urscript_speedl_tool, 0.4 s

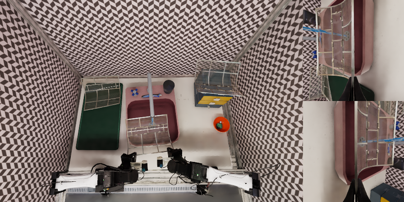R 99 972 50, -40 71 58, -6 -65 75, 2. L -102 962 25, 37 69 63, 7 65 -76, 2. Camera 1150, 0 94 35, 100 0 0

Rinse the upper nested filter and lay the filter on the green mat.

speedl(in_tool([0.089, -0.005, 0.038, 0.05, 0.08, -0.12]), a=5) # right
rq_move(255) # right
speedl(in_tool([-0.078, 0.024, -0.060, 0.06, -0.09, -0.10]), a=5) # left
rq_move(255) # left
